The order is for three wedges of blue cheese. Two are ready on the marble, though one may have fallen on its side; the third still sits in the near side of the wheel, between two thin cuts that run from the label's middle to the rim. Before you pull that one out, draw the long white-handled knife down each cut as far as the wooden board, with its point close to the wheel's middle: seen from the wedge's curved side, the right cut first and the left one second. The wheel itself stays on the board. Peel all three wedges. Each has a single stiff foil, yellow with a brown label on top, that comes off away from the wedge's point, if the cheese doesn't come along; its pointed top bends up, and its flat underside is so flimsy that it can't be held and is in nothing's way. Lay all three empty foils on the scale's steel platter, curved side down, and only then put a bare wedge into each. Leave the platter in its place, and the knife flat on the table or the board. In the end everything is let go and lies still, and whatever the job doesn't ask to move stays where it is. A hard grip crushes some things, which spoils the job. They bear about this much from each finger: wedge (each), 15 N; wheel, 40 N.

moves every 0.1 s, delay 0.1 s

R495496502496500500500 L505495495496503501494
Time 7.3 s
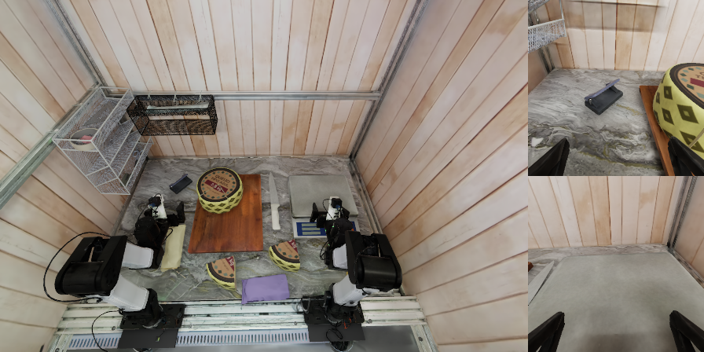C551 R565695375501519598600504499094 L403695376501516599600496499095

R489492503492499500500 L510491490492506503494
R480483507485499499500 L514485486490509504491
R475479510478499499500 L518488486487511505494
R473488509470501499500 L520498485482513505492
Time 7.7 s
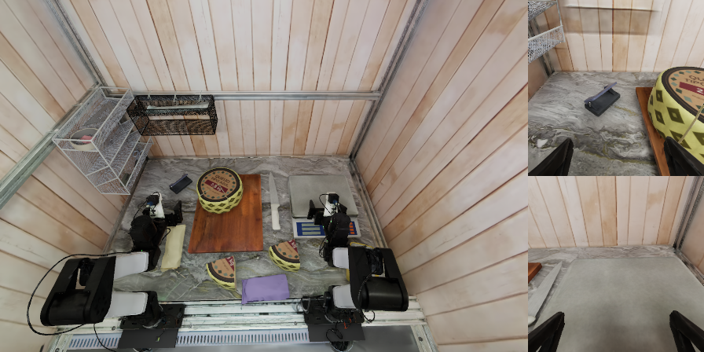C551 R560688377497523597600504502094 L404689373504518598600498496086

R474503503463502499500 L521504484479513505494
R474519497458503498500 L521505481479513505491
R474522494457503497500 L522504480479513505494
R473523493458503497491 L521502479480514505492
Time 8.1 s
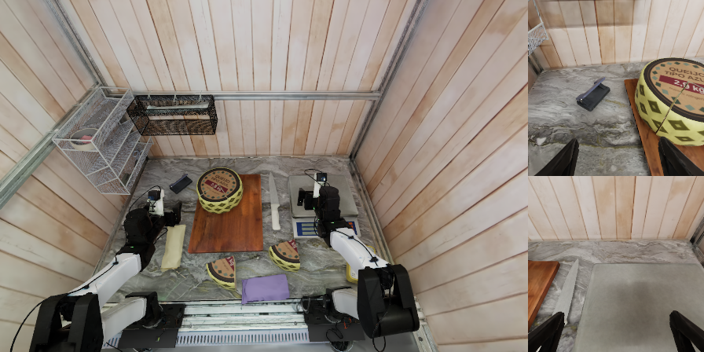C551 R548679383494546589600504505094 L409684369513531594599501486076

R472523491460503496491 L521500479481514505494
R471524489461504496487 L520497478482514505491
R470524488462504496491 L521495477482514504494
R469524488463504496488 L521493476483513504491
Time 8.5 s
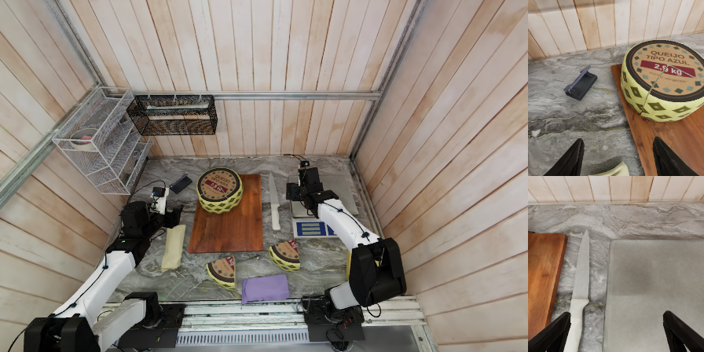C551 R535683386494574567600504505080 L414682364521546586597502475065

R470523487464504496492 L521492476483513504494
R473524485467503496491 L520492475483513505491
R476524483470502497495 L519491475484513505494
R480527481475501497500 L519492475483513504491
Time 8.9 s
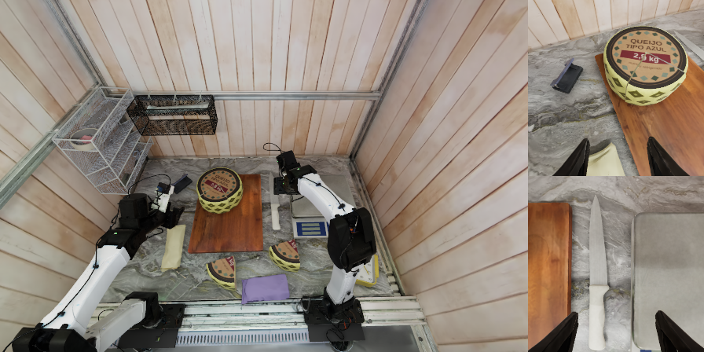C551 R523689388496591542600503502067 L419677359527558577594503465055

R482528482480500498500 L519494474483513504494
R483529483483499498500 L513498479486510503500
R483529487486499499500 L508502484491507502500
R488518491491499499500 L505505488494504500500
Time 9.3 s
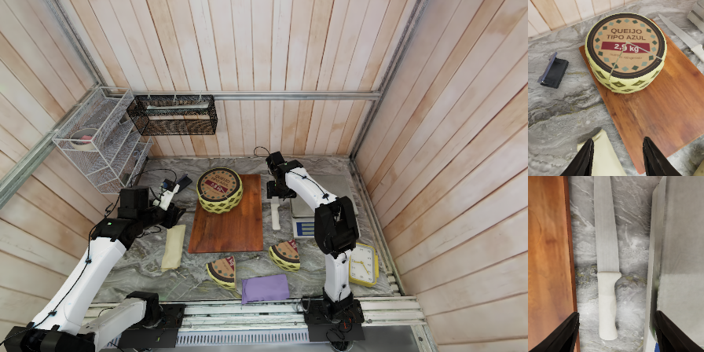C551 R517698385498597524600501502066 L423673354531568566590502456048

R493509493494500500500 L505502492496504500500
R497500495497500500500 L505500495498503499500
R499498496 L505498496499503499500
R499498496 L504497498
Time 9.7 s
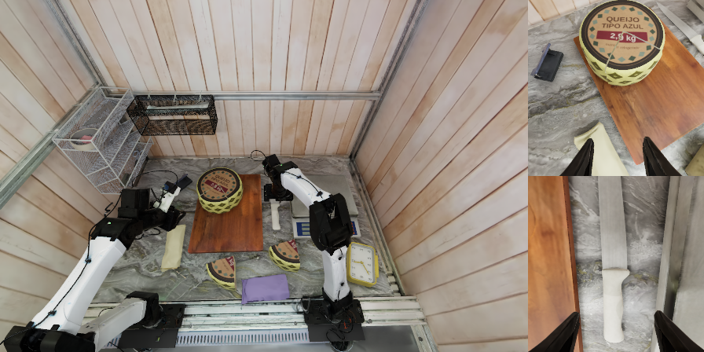C551 R514702384498598520600502503066 L423675352532571563589500455048

R499498497 L503496499
R499498497 L502496501
R499500498 L501497501
R500502497 L500498501
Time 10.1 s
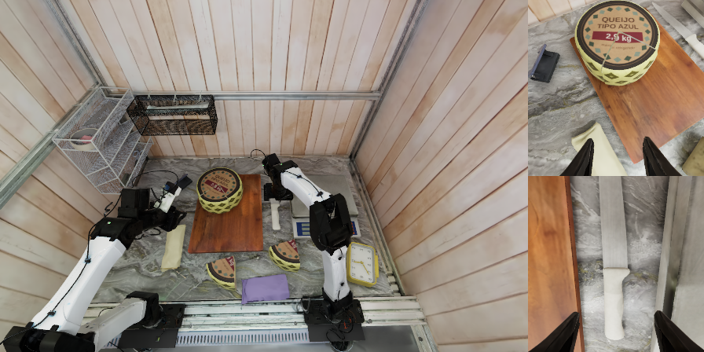C551 R514701384498598519600502503066 L424675352533571562588499453048

R500503498
R500502499
hold
hold
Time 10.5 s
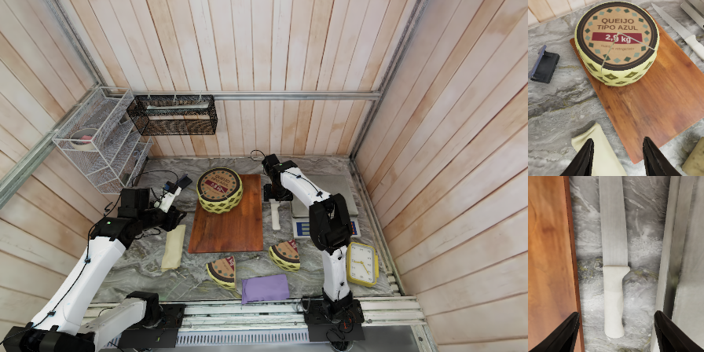C551 R514701383498598518600501503066 L424674352534571562588499453048

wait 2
R500509500497500500500
R499517499494499499500
R499524498492499499495
R500526498491499500495
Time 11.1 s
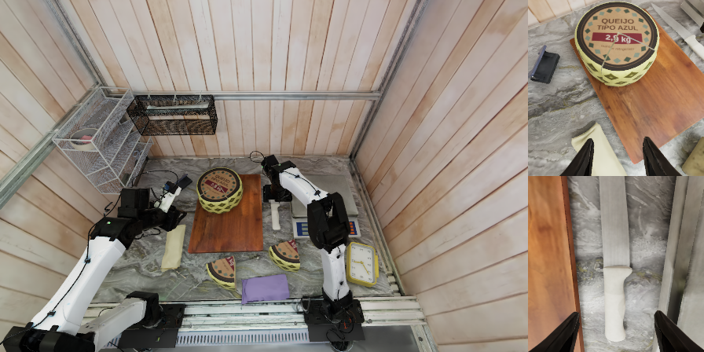C551 R514705383499599515600501503065 L424674352534571562588499453048

R500524497491499500500
R500521498492499500500
R500513499495499500500
R502512498495499500500
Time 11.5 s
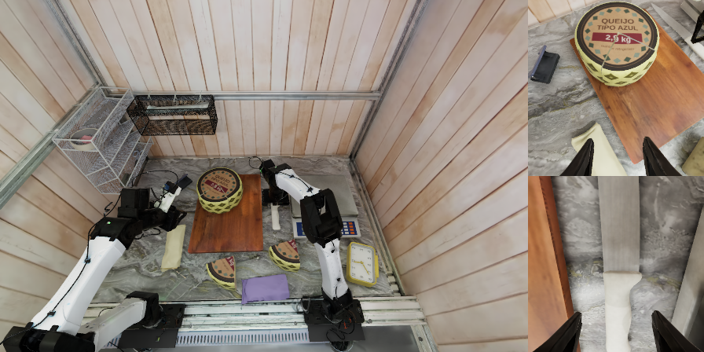C551 R512713382499600506600501503062 L424674352534571562588499453048

R502511499496499500500
R502510500497499500500
R503511500
R504509500
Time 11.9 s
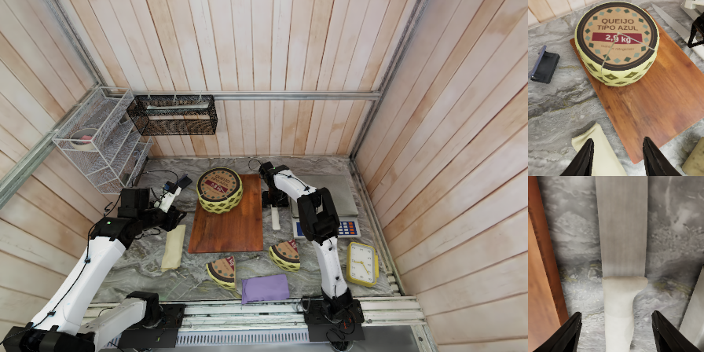C551 R512717381500600502600500503062 L424674352534571562588499453048

R504508501
R504511500
R505513499
R505515499
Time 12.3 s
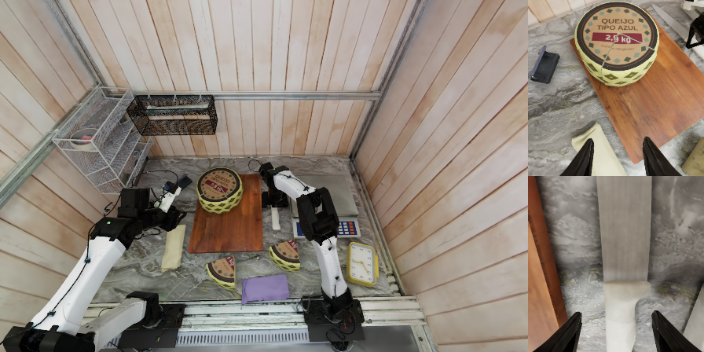C551 R512718382499600503600500504062 L424674352534571562588499453048

R505512499
R505509499
R505506499
R505505498
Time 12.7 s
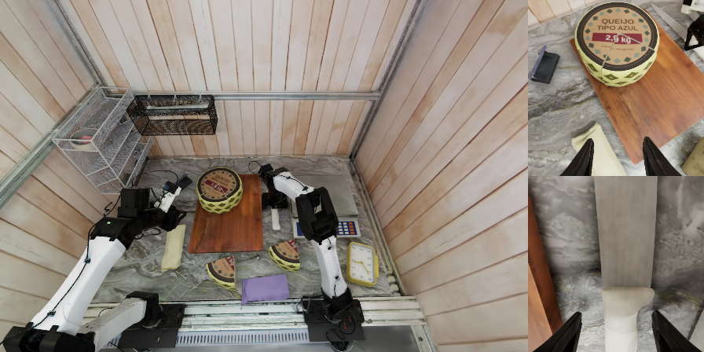C551 R512720382499600503600500504062 L424674352534571562588499453048

R505505498
R506505498
R505504498
R504503499
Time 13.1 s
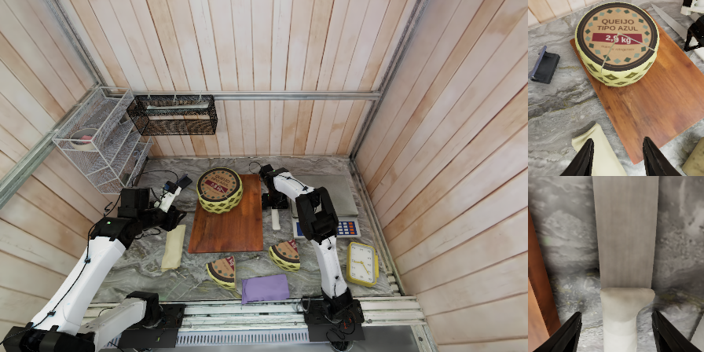C551 R512721381500600502600500504062 L424674352534571562588499453048

R502501500
hold
hold
hold
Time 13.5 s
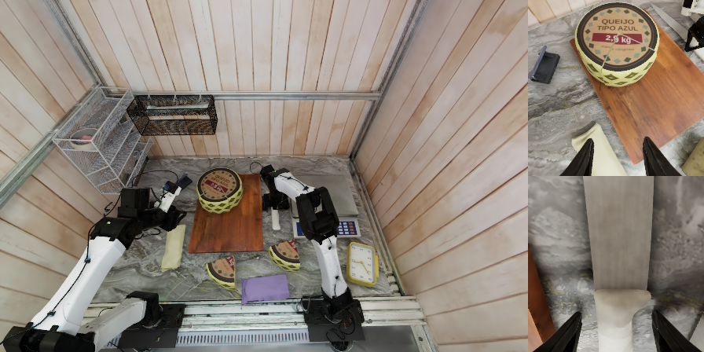C551 R513722381500600502600500504062 L424674352534571562588499453048

R500500500499500500460
R500500500499500500460
R500499500500500501477
R500499500500500500478
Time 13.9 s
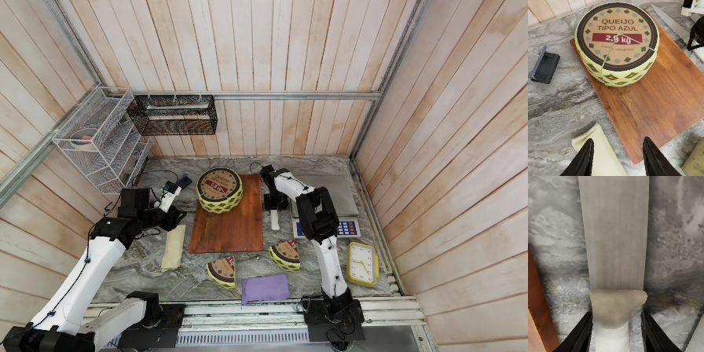C551 R513722381500600502600500504042 L424674352534571562588499453048

R500499500500500500478
R500499500500500500478
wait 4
R500485499
R500471498
R497455493501501504490
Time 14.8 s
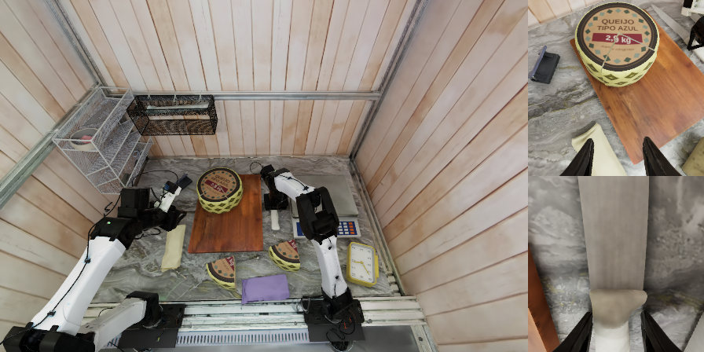C551 R513721381500600501600500504042 L424674352534571562588499453048

R493442489503502509490
R488431483505504515490
R484422481507506519490
R478428480507508522490 L505495493502500499500
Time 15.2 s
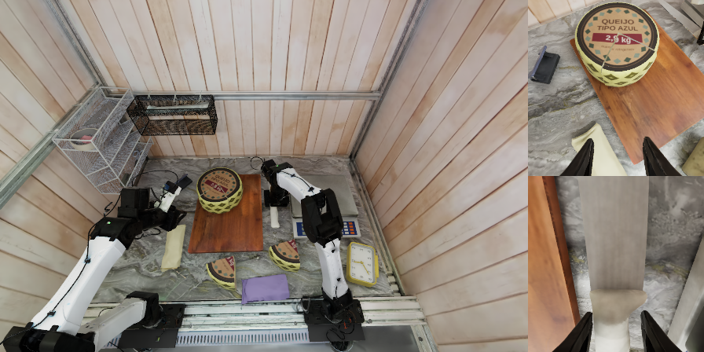C551 R511709378493600501600507503042 L424674352534571562588499453048

R473439478506508524490 L511490486503500498500
R464455479505509527490 L515486480505500497500
R457463482506510530490 L516487477504499497500
R446466488508510534490 L513493476502498497500
